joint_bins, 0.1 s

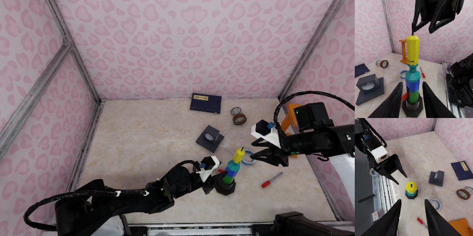R joints 8 66 85 -83 -39 -54, 199 -172 319, 25 67 -70, 94 -33 2, 46. L joints -63 80 29 48 3 -1, 181 -74 221, 40 -91 -6, -91 -41 3, 39. Camera -108 85 871, 63 -1 -78, -1 -100 0

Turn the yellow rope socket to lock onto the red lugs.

128 128 129 128 128 128 123 128 135 124 138 128 128 109
